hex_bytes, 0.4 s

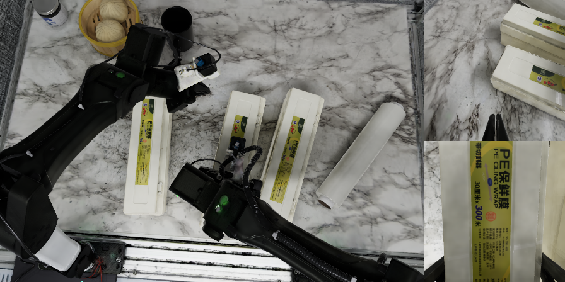R 39 704 54, 11 94 33, 97 -3 -23, 92. L -20 647 258, 74 66 14, 20 -2 -98, 0. Camera 780, 0 98 21, 100 0 0

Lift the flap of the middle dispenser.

8247E57AE800800800000800800800800800800FFF
